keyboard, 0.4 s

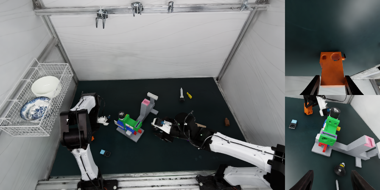R 76 703 367, -73 52 44, 34 -29 90, 63. L -316 813 398, -30 90 -31, 53 -12 -84, 45. Camera 875, 0 77 64, 100 1 0

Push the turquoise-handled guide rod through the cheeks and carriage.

L> d6 r7 w3 z20
